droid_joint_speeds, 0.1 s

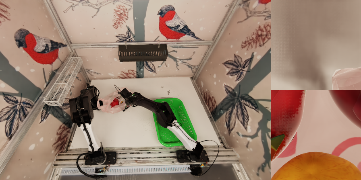R joints 49 152 135 -45 1 0, 408 160 30, 31 35 -89, 75 -66 0, 91. L joints 13 120 83 -53 2 -4, 375 387 24, 0 -1 -100, 30 -95 1, 6. Camera -110 65 880, 63 0 -78, -2 -100 -2

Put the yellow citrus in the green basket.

[0.00, -0.02, -0.03, 0.02, 0.00, 0.00, 0.03, 0.00, 0.00, 0.00, 0.00, 0.00, 0.00, 1.00]
